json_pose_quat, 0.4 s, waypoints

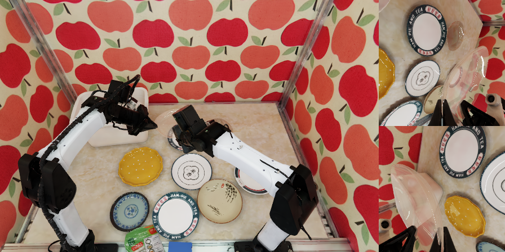R 349 -18 226, 61 34 -71, -62 -36 -70, 4. L 392 82 231, 25 -65 -71, 26 -66 70, 3. Camera -140 -54 858, 64 0 -76, -1 -100 -1
{"right": {"position": [0.349, -0.018, 0.226], "rotation": [0.326, -0.800, 0.465, -0.194], "gripper": 0.004}, "left": {"position": [0.392, 0.082, 0.231], "rotation": [0.372, 0.910, 0.172, 0.068], "gripper": 0.003}}

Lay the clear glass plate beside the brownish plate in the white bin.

{"right": {"position": [0.349, -0.014, 0.230], "rotation": [0.336, -0.797, 0.462, -0.195], "gripper": 0.033}, "left": {"position": [0.391, 0.083, 0.230], "rotation": [0.368, 0.910, 0.178, 0.066], "gripper": 0.000}}
